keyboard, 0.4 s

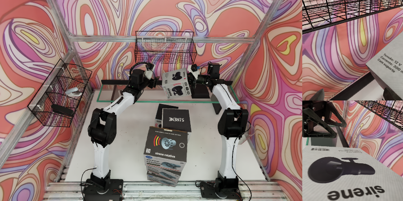R 202 592 714, -91 19 36, 32 -23 92, 8. L 19 584 729, 54 16 83, 82 10 -56, 69. Camera 881, 0 75 66, 100 0 0

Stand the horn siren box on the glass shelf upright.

R> a46 r8 s1 i2 e2 l4 x1
